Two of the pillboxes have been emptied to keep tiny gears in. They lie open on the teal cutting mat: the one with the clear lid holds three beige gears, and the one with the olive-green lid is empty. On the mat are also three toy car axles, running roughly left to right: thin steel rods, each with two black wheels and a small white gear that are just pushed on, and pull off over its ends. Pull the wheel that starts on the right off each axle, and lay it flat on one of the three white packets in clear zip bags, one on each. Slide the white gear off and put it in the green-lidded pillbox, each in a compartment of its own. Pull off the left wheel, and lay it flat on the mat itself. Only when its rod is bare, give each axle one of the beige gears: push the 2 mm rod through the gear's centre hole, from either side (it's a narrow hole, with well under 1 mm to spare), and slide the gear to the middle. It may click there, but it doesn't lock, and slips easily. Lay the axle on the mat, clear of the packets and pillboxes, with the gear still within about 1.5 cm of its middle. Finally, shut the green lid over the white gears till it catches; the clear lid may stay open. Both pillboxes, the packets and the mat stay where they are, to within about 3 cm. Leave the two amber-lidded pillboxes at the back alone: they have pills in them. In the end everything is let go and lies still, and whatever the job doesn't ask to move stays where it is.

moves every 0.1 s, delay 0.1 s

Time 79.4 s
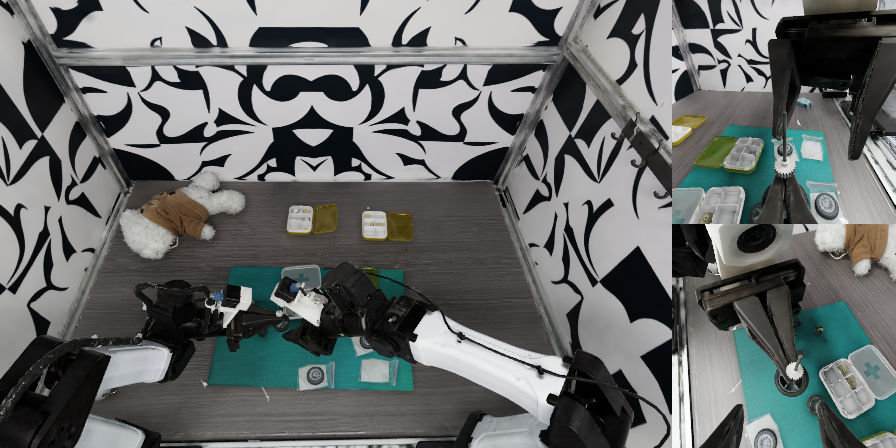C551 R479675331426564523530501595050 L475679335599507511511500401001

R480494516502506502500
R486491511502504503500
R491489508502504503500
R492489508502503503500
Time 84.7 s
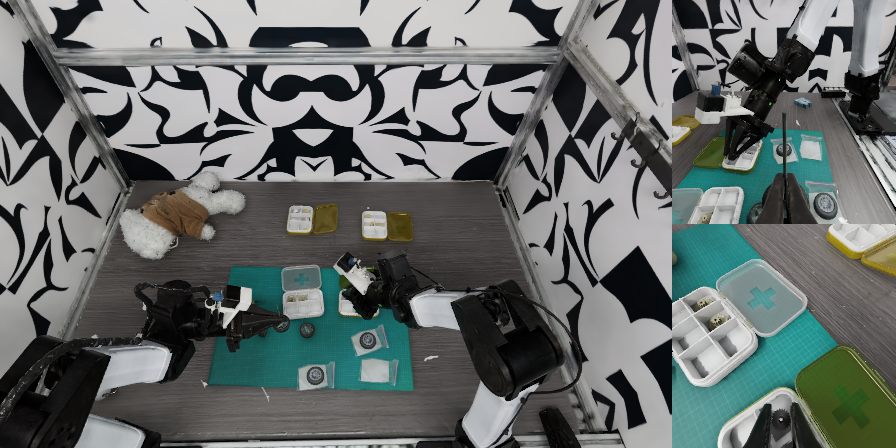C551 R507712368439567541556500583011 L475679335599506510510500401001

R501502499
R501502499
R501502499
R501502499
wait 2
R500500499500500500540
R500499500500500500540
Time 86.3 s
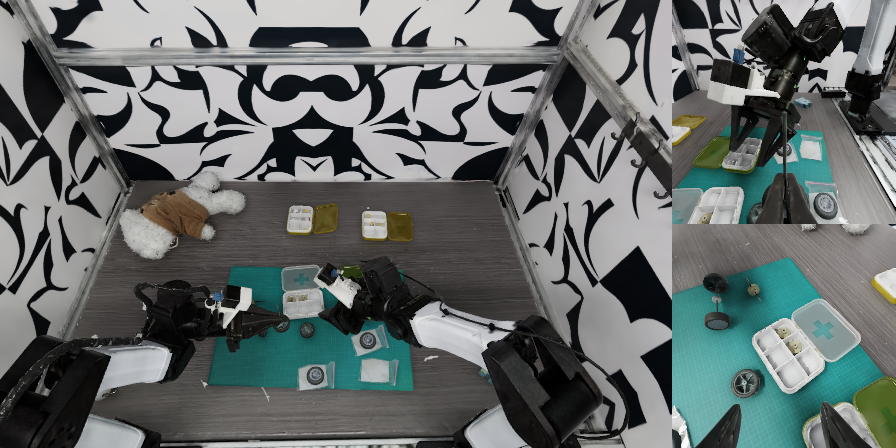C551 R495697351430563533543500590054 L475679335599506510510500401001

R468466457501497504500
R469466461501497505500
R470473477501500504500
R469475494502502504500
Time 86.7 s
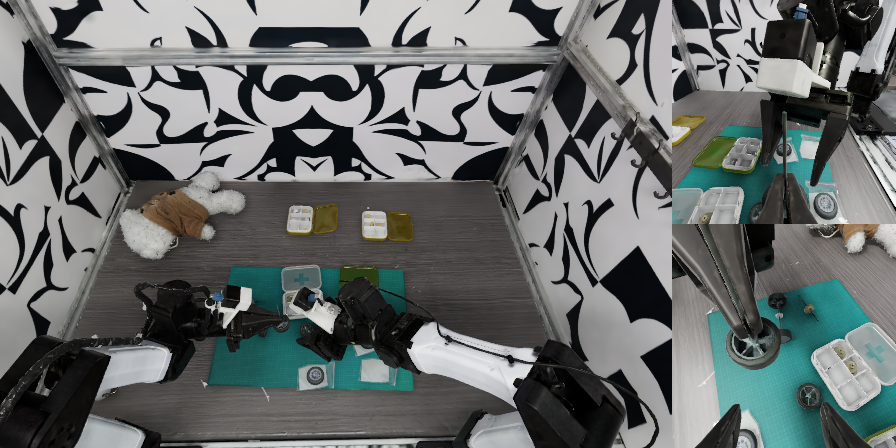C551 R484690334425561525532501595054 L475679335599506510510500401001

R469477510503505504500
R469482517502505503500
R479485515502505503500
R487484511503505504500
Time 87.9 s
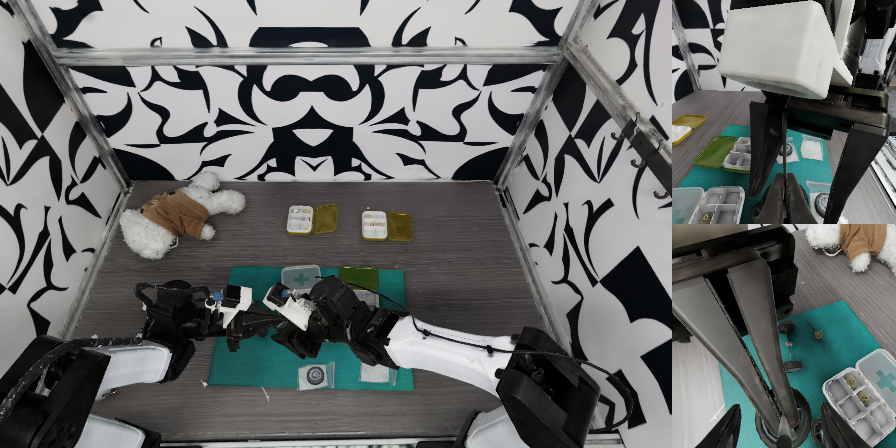C551 R473686335424559528535501594054 L475679335599507511511500401001

R501498500
R501498500
hold
hold
hold
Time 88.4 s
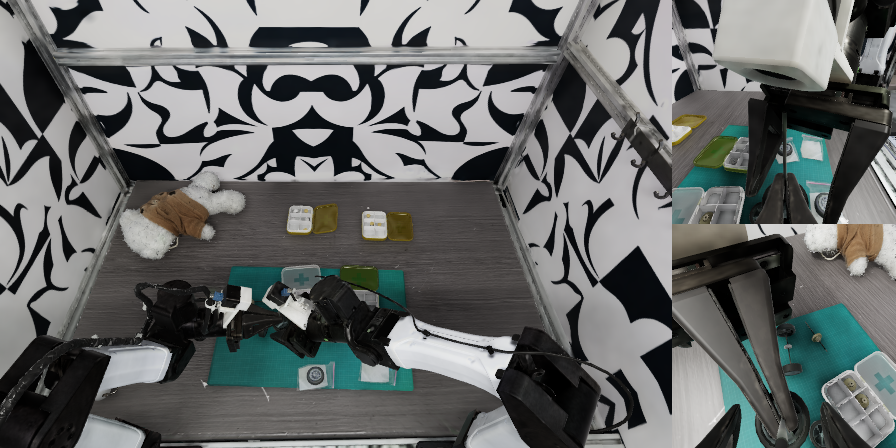C551 R473685335424558528535501594054 L475679335599507511511500401001

hold
hold
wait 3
R501502499500500499473
R500501499500500499473
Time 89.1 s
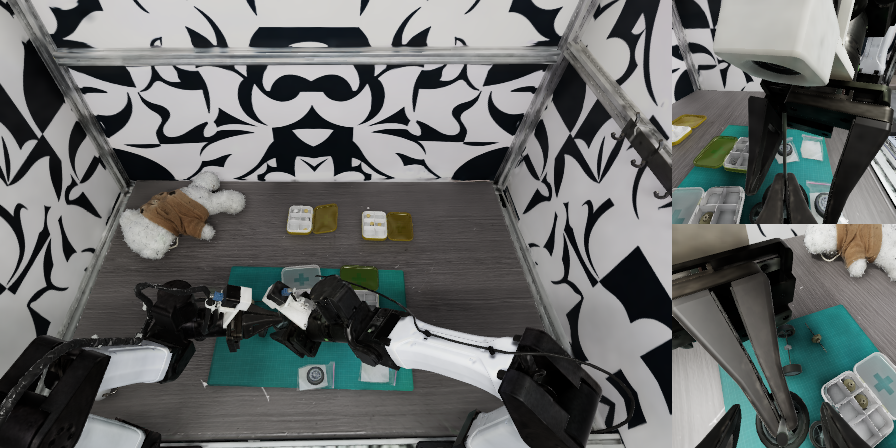C551 R473684335424558528535501594048 L475679335599507511511500401001

R501502500500500499486
R501502500500500499494
R501501499500500499494
R500501499500500500494
R501505501500500500504
R501508502
R501513503
R501517502
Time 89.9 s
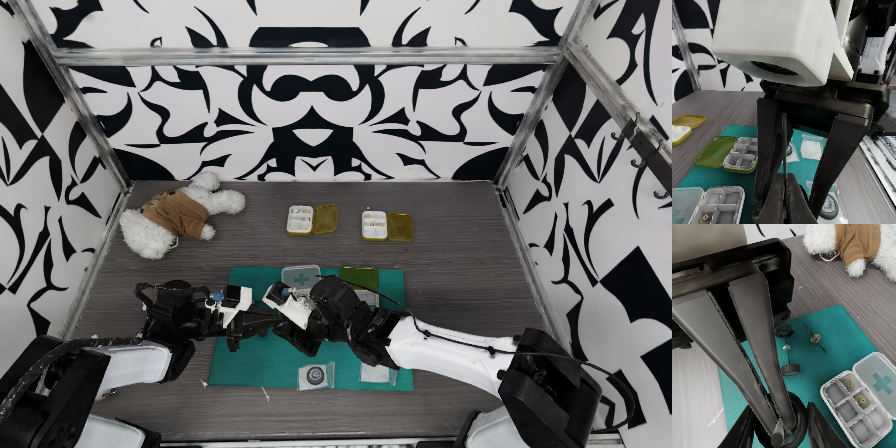C551 R473684335424558529536500593034 L475679335599507510511500401001

R510520497
R520524493
R531531497497505496500
R540535502495510494500 L499500502
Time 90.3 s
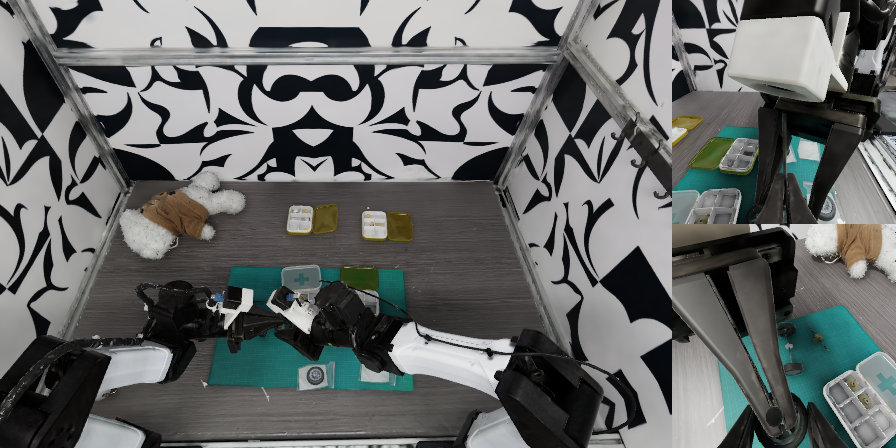C551 R474686334421554528534500594034 L476679334599506508508500400001

R546545515492519489500 L496500506
R553556526488527484500 L494501508499496500500
R561565536486535479500 L493502510498495501500
R570575543484541475500 L492503509498495501500
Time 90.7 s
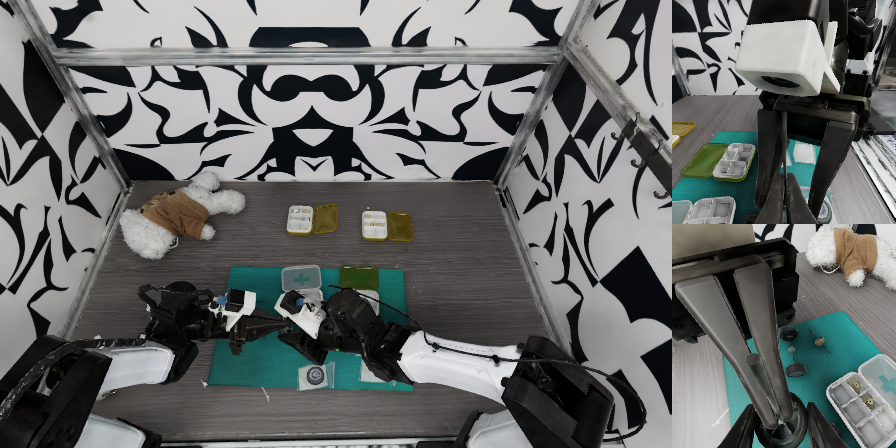C551 R476686333417548529535503594034 L477678333600506506506502400001

R577587548483545472500 L492504507497496501500
R585596551483548468500 L492503504
R582595544486543469500 L493500501
R544562514492523482500 L498501498
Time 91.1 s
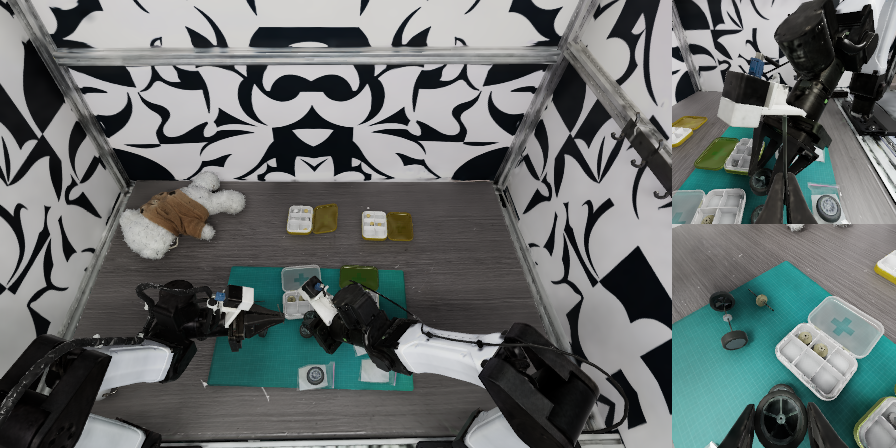C551 R491703347441566547565505575034 L475679335599506511511501401001

R516535502497509493500 L499501497
R507527502499505497500
R504520500499503499500
R503515500
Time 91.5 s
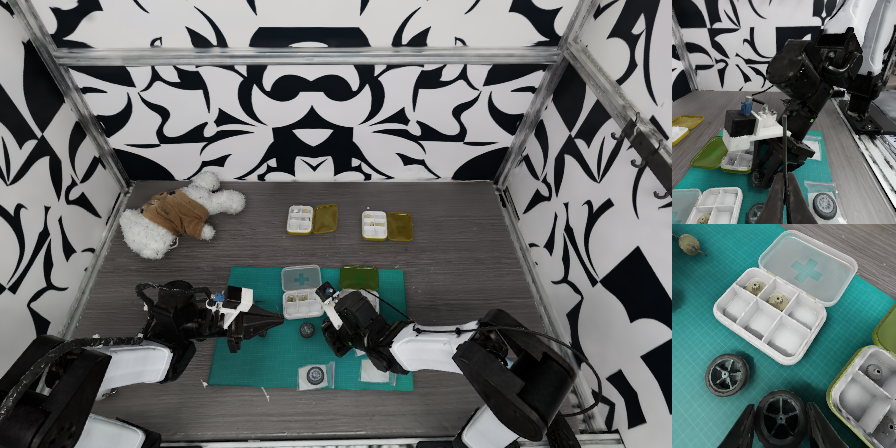C551 R498714349454573550574500567034 L475679335599507509509500400001

R503510500
R503509499
R504510498
R504511498499502498500
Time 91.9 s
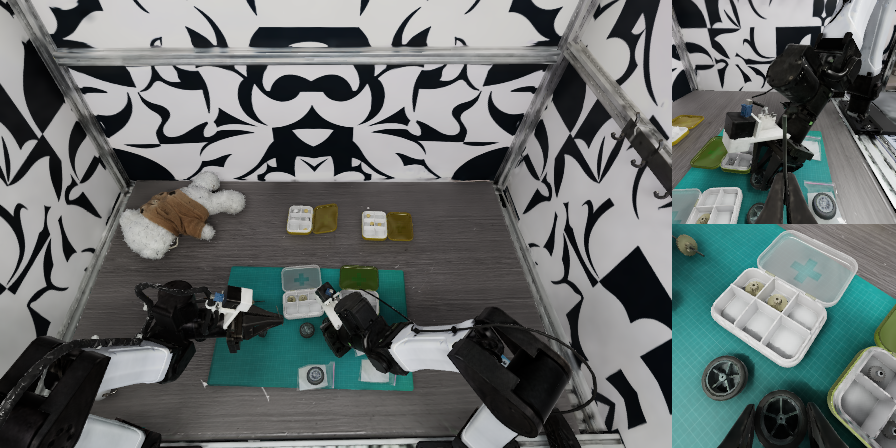C551 R498714349453572551574501567034 L475679335599507509510500400001

R504510498499502498500
R503507499
R500502499
hold
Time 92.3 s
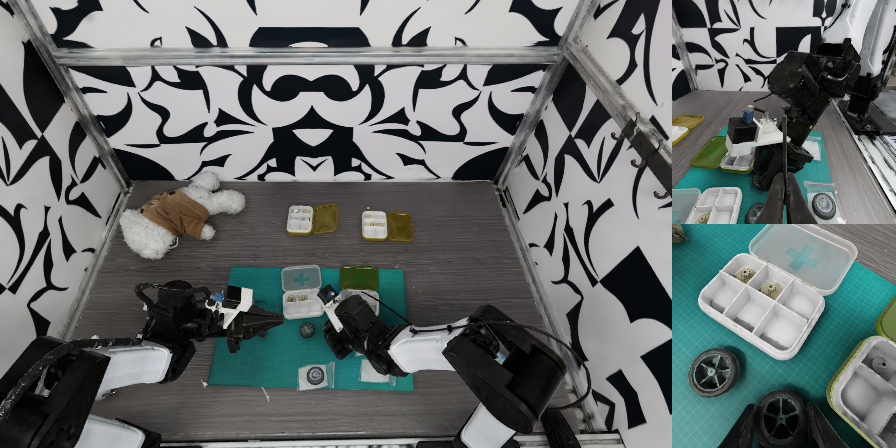C551 R499717349456574551576500565034 L475679335599507509510499400001

R499500499500500500516
R500499499500499500516
R500485499500499500512
R500472499
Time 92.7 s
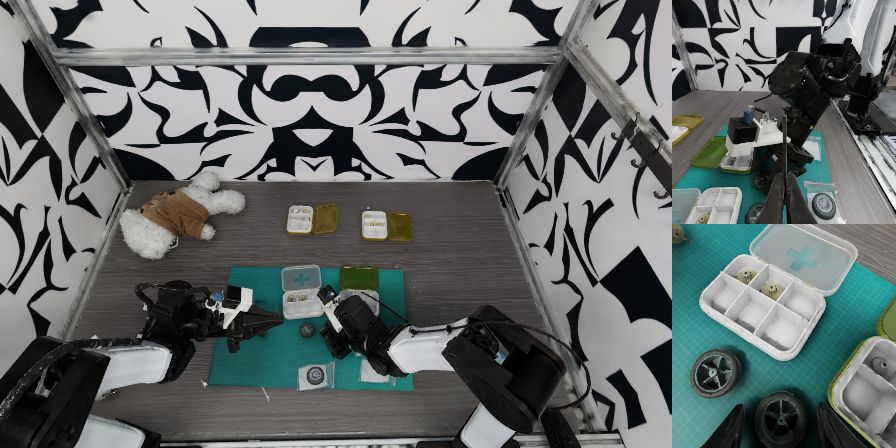C551 R499717349456573551576500565049 L475679335599507509510499400001

R494465504499492497500
R486462512499486495500
R480475515497478492500
R482491511495473488500
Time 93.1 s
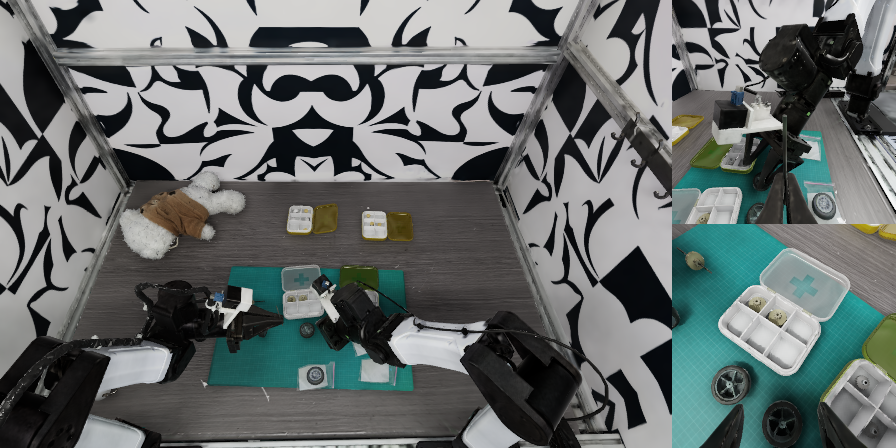C551 R495707352454573550572498569050 L475679335599507509510499400001

R483506506492470485500
R483510502491468484500
R482506502492467486500
R482502503493467487500
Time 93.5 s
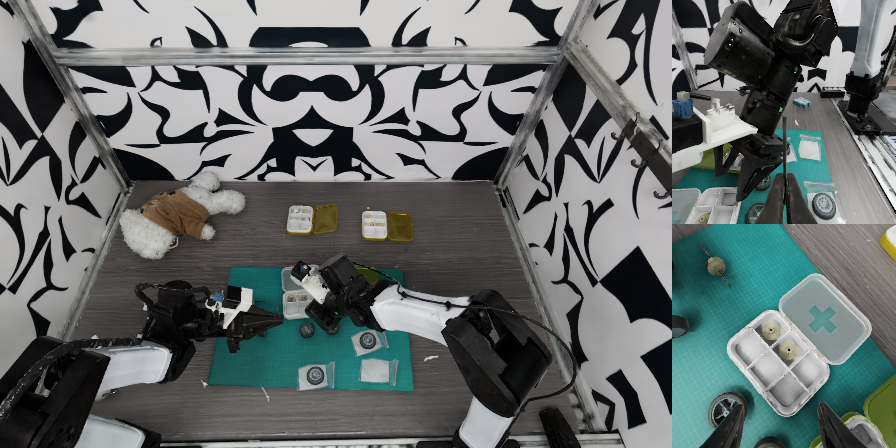C551 R488707358453581535553494585050 L475679335599507509510499400001

R483502502493467487500
R484503501492467487500
R485504499491467486500
R486504498490467486500
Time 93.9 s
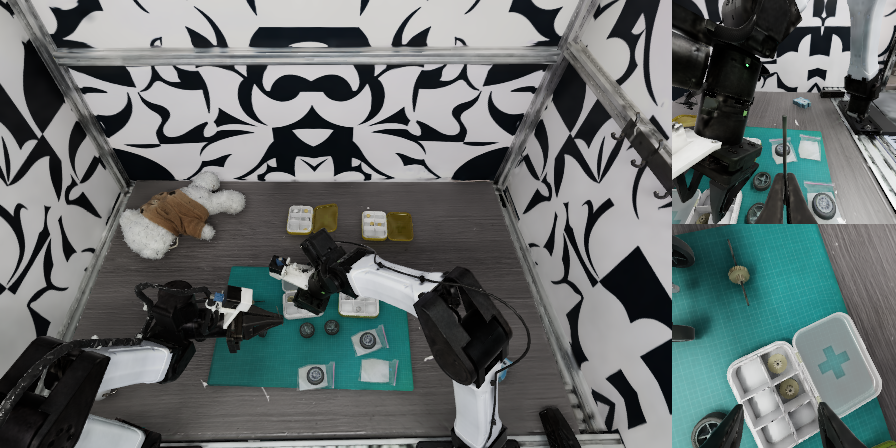C551 R480706364455587520526491596050 L475679335599507509510499400001

R488504496490467486500
R490504494489467486500
R498504487490475489500
R506504482490483492500
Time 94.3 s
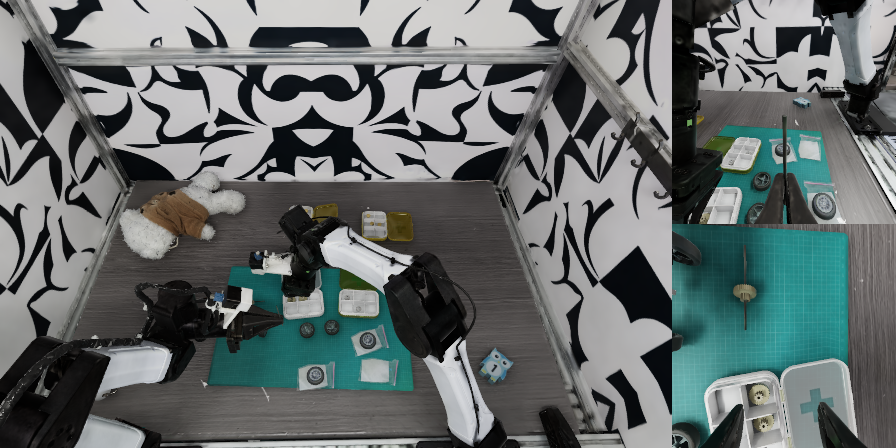C551 R472707370462592507499492600050 L475679335599507509510499400001

R512503477490490494500
R507500482492493497500
R503498487494495499500
R501498489494496500500
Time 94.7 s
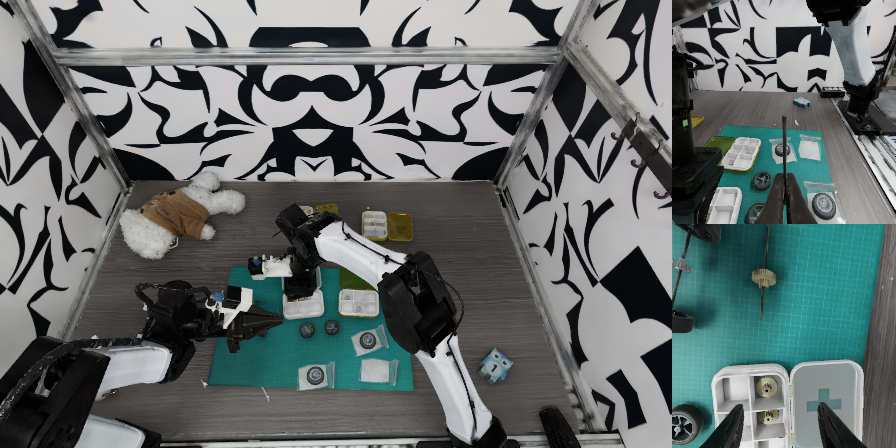C551 R474708368467595500490496599050 L475679335599507509510499400001

R501499491495497500500
R501500493497498501500
R501501496
R501501498
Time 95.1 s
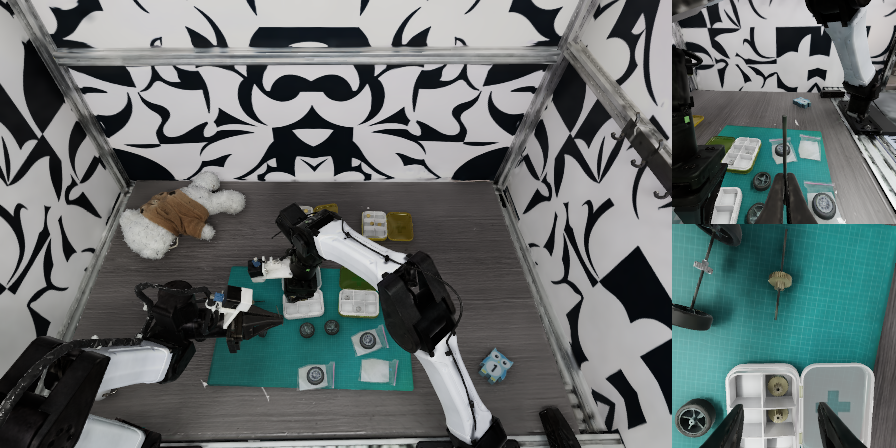C551 R474707366467594496487500599050 L475679335599507509510499400001

R502501499
R502501499
R502501499
hold
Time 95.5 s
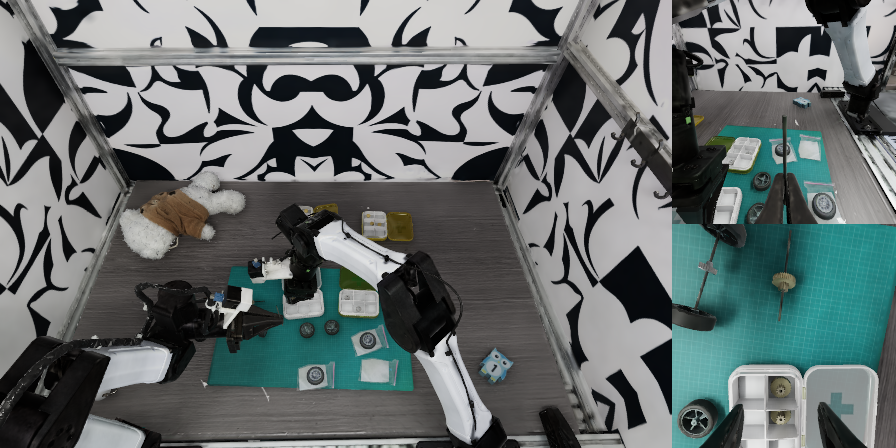C551 R474708365467594494486501599050 L475679335599507509510499400001

R500498501
R499497502
R499497502
R499497502
R500502502501501500462
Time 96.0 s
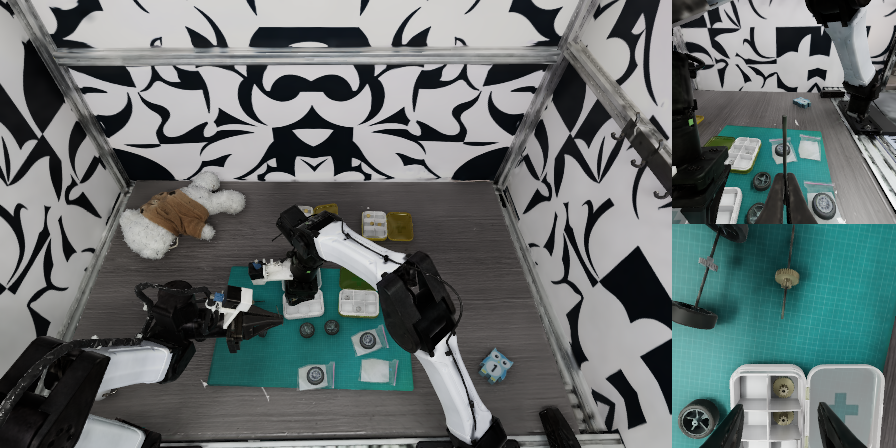C551 R474708365467594494486502599050 L475679335599507509510499400001

R501507502500501500462
R502510503500502500479
R501511504
R500508504
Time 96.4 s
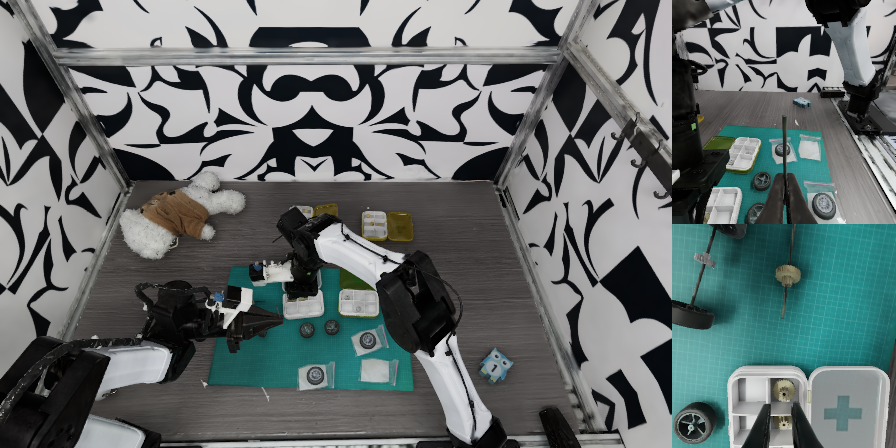C551 R475710365467594494486501599012 L475679335599507509510499400001

R499505504
R500504503
R501505502
R501505502
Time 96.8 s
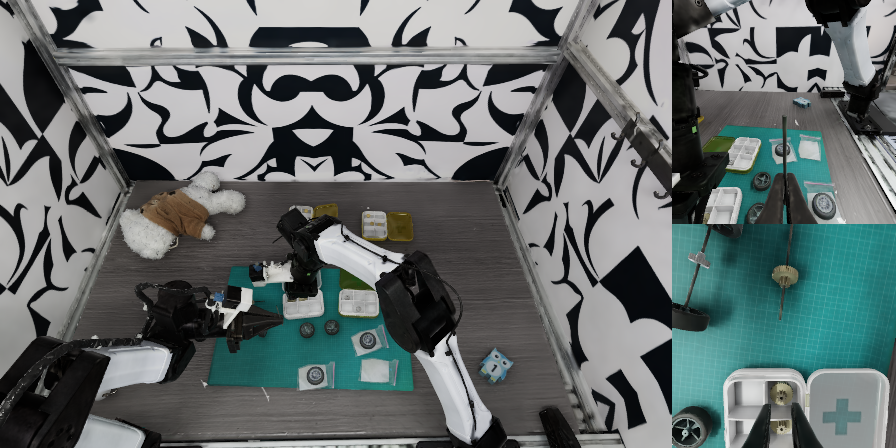C551 R474711365467594495486500599012 L475679335599507509510499400001

R501505502
R502505501
R502505501
R501505501
R501504500
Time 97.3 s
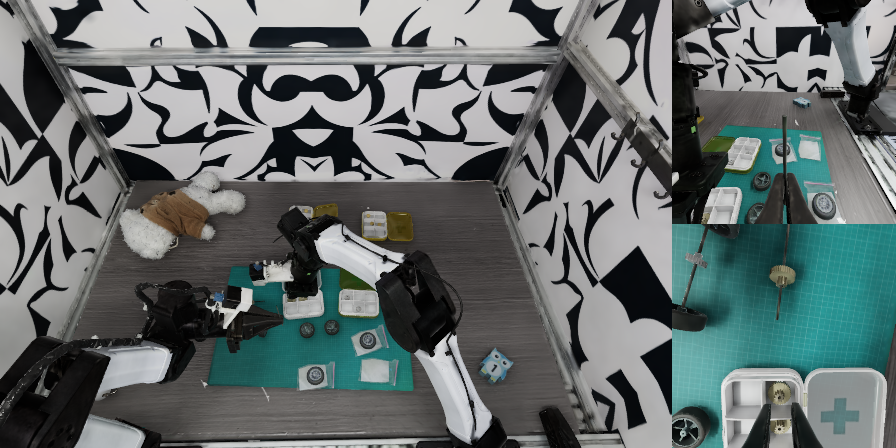C551 R474711366466594495487500599012 L475679335599507509510499400001

R501504499
R500501500
hold
hold
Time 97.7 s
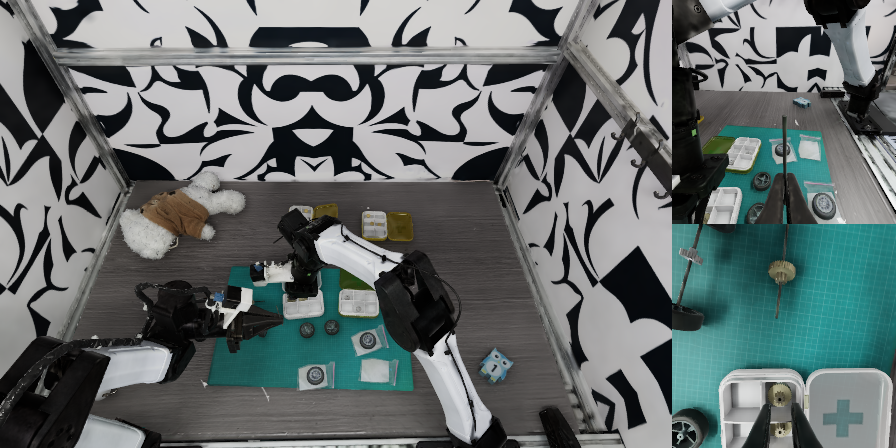C551 R474712366467594495487501599012 L475679335599507509510499400001

R499503499
R498506499
R497508498
R496510498
R496511498
R497510499
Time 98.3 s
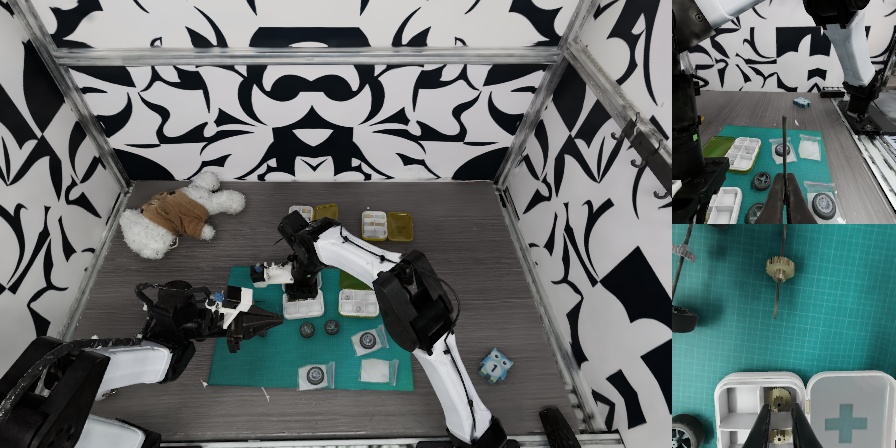C551 R474714366467594495488501599012 L475679335599507509510499400001

R497507498
R498504498
R498504498
R498503498
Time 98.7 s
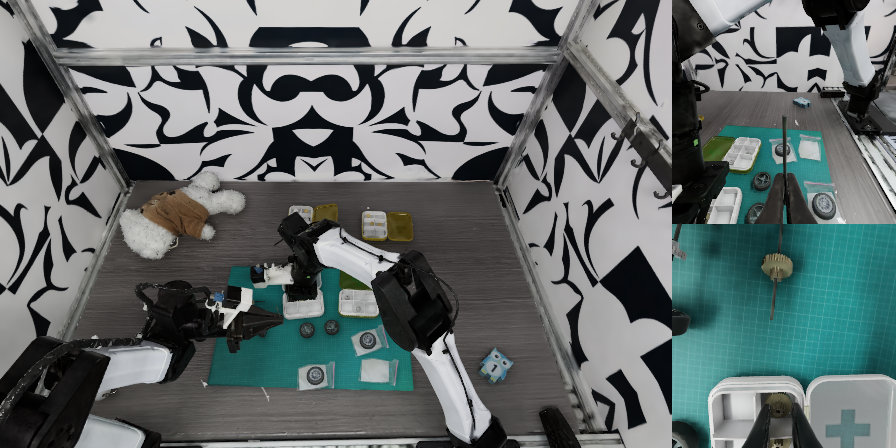C551 R474715366467594495488501599012 L475679335599507509510499400001

R498503498
R499502498
R499501498
hold
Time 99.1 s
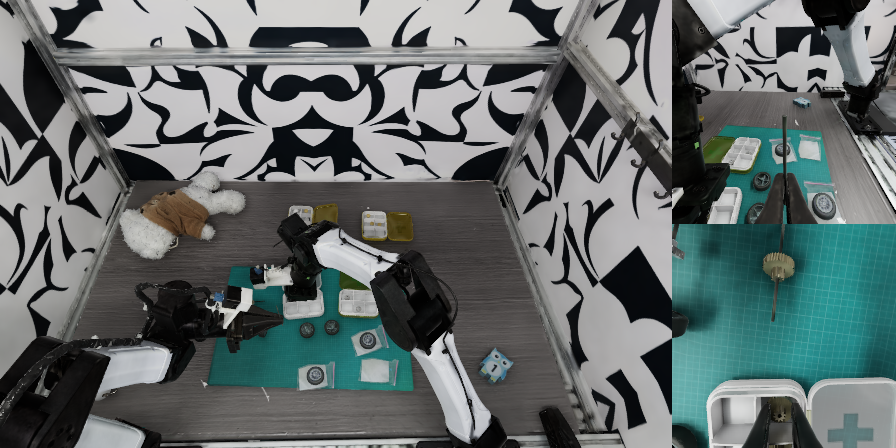C551 R474716366467594495488501599012 L475679335599507509510499400001

hold
hold
hold
R501500500501499499493
R500500500501499499493
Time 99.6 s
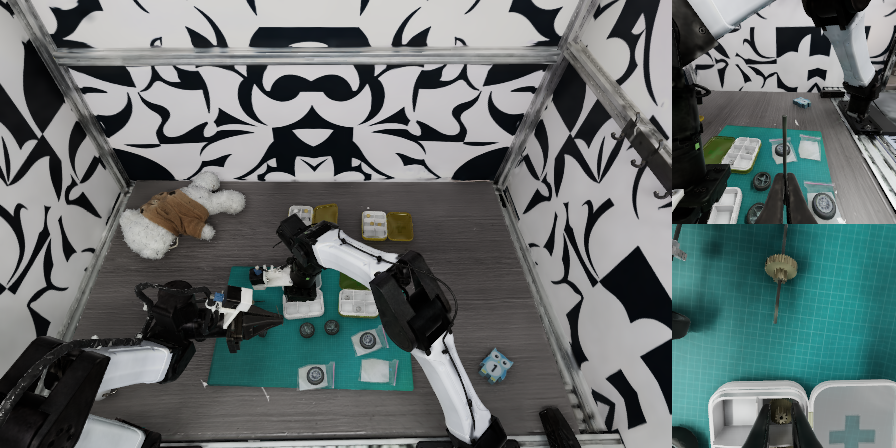C551 R474716365467594495488501599010 L475679335599507509510499400001

hold
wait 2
R501490500
R501481500
R501468498500502501500
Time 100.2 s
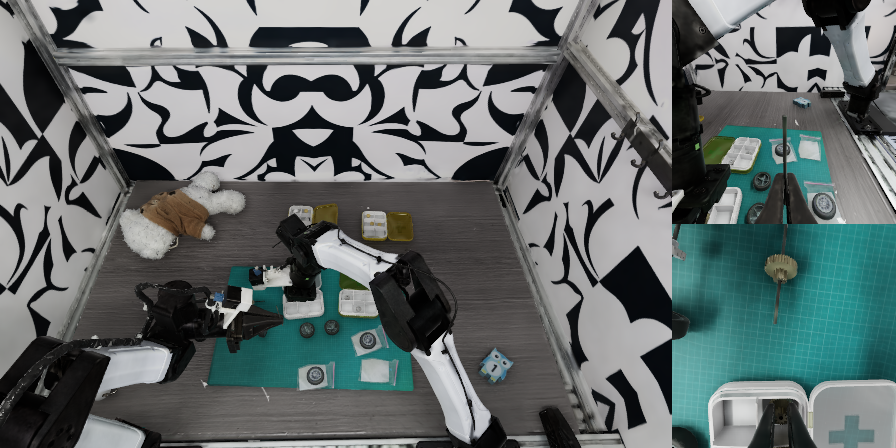C551 R474716365468595495488501599007 L475679335599507509510499400001

R501456498501504503500
R503442488502511507500
R505425479504518511500
R507414471505525515500
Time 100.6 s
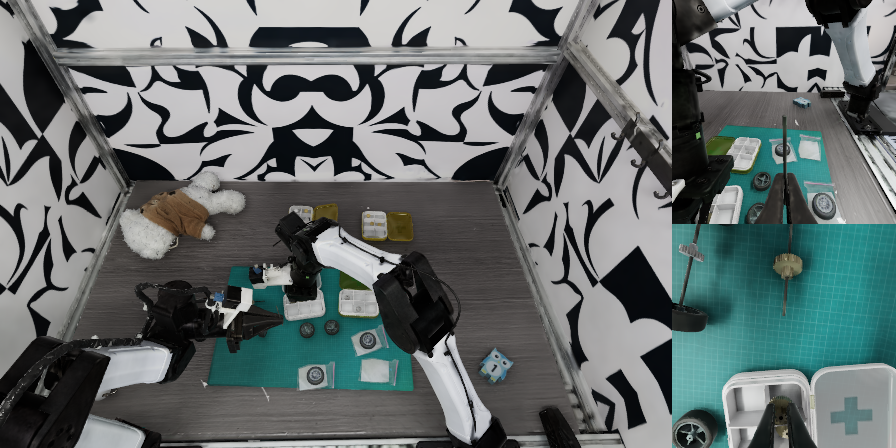C551 R476710362469595495492503600007 L475679335599507509510499400001

R505414471507529517500
R504421473507531518500 L502497499
R506428474506533518500 L504495497
R507431475505534518500 L505493495
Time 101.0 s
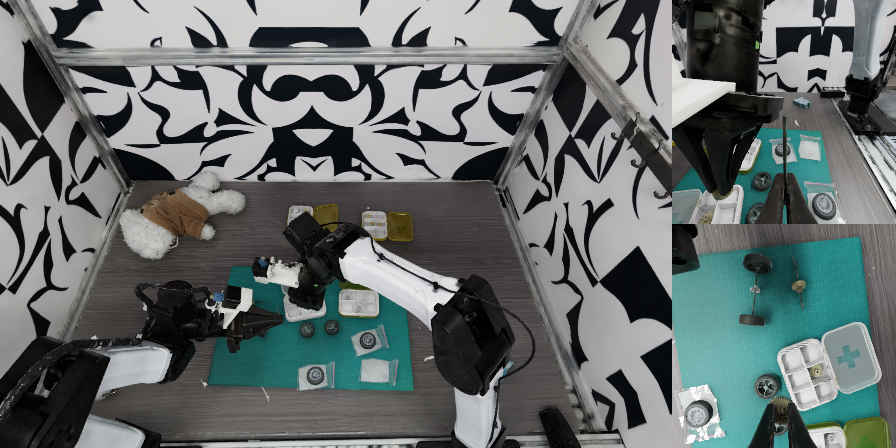C551 R480688350460591509516497599007 L475678335599506510510500400001

R508430476505535518500 L506494495
R509428477505535518500 L506498495
R512429476505536518500 L504502497496501501500
R507445478504531515500 L503503498496501501500
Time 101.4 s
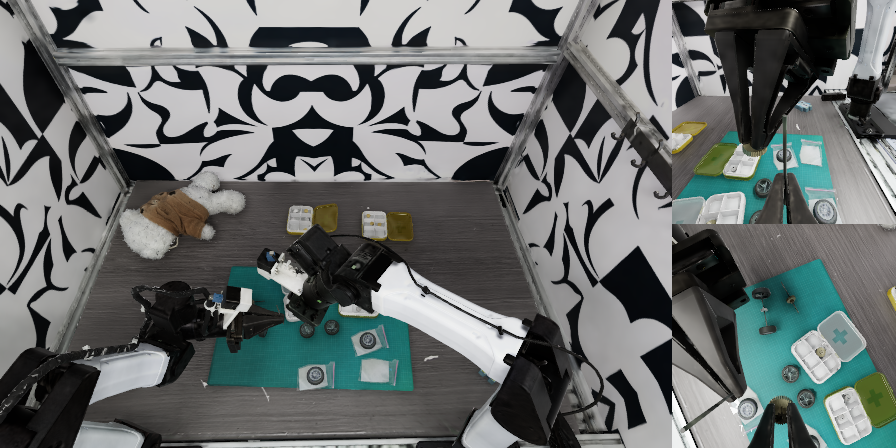C551 R481669339453584526544497590007 L476676334599506510510502401001

R502460480502527512500 L502503498497501501500
R494478488501519509500 L502502499
R489486494501514507500 L502502499
R491485502502510507500 L502501499
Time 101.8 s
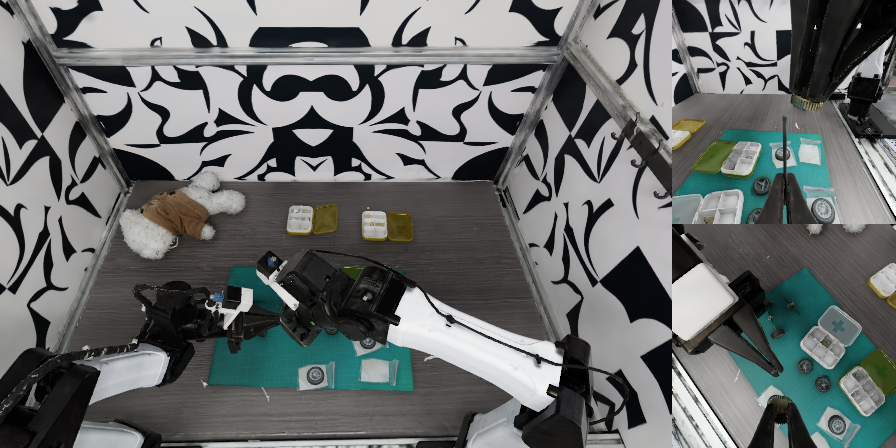C551 R480661330454581537561499579007 L476676334599506510510500401001

R493485506503507506500 L502500499
R496483508503505506500
R497481508503504507500
R496481507503503507500 L501498501
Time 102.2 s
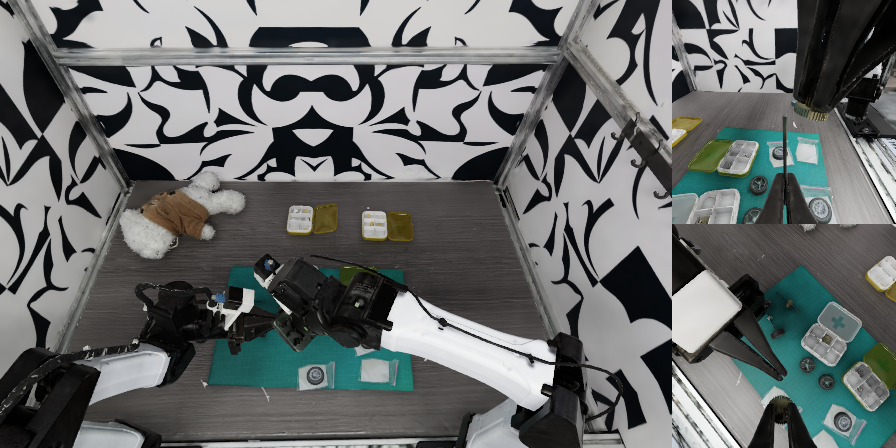C551 R479662330456581539565498576007 L476677333599507510510499400001

R496481506503503507500 L501498501
R497483506503502506500
R497486504502502505500
R499490503502501504500
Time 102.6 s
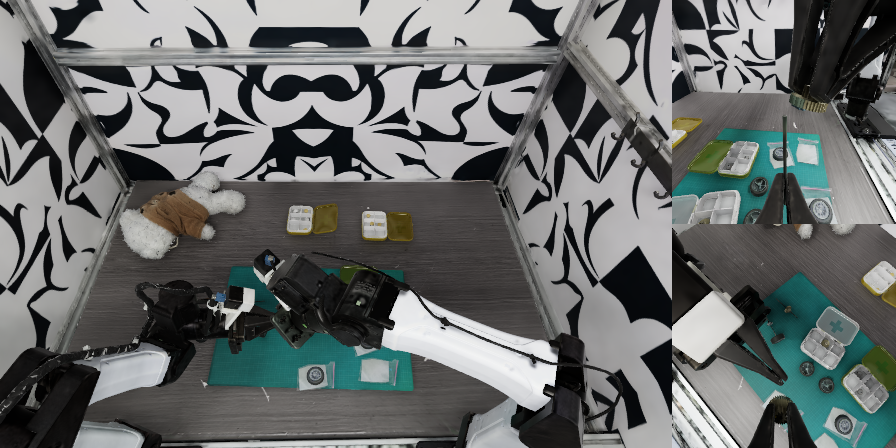C551 R479660330454579541566499575007 L476677333599507509510499400001

R499493501501500503500
R500495500
R501497499
R501498499
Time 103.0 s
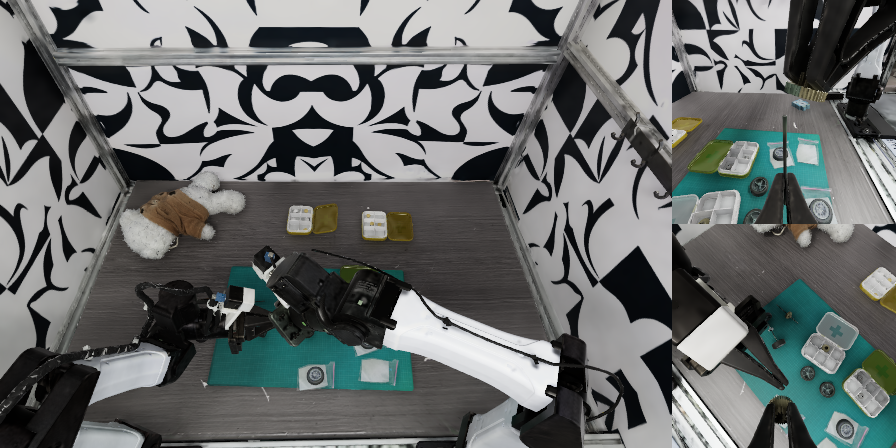C551 R478658331453578542566500575007 L476677333599507510510499400001

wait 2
R500502499
R500502499
R500502499
R500502500
R500502499
R500502499
hold
L502498497
L504496495
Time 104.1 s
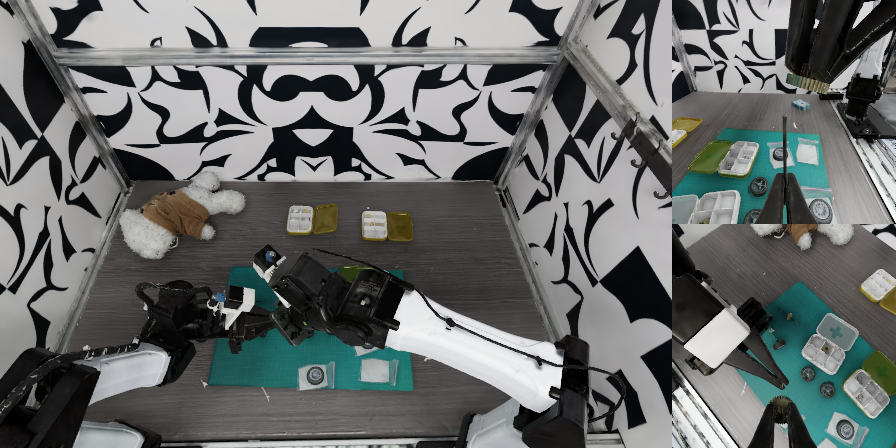C551 R478657331452577542566501575007 L477677333599507510510499400001

L505494493
L505494493
L503497496
L501499498497498501500
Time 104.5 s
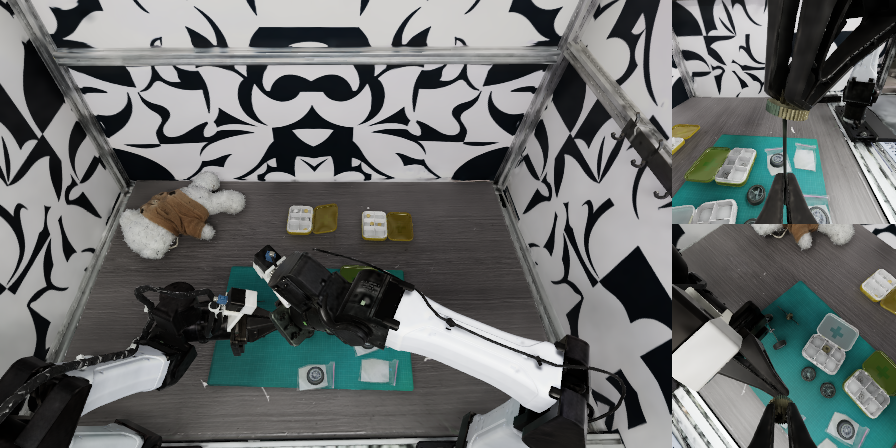C551 R478657331452577542566501575007 L478674331599506509509501400001

R501502500 L500499499
R501502500 L499498500
R501502500 L499498500
R501502500 L499498500
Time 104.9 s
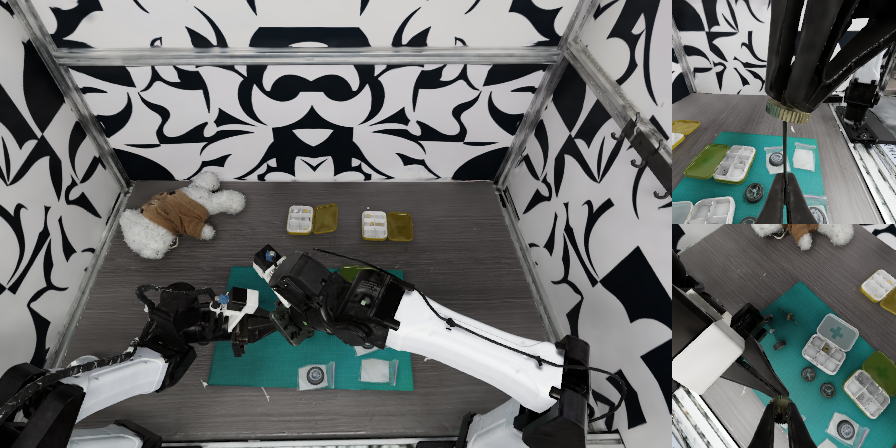C551 R478657331452577542566501575007 L479674331599507510510499401001

R501502500 L499498500
R501502500 L499498500
L500498501
R501502500 L500498501
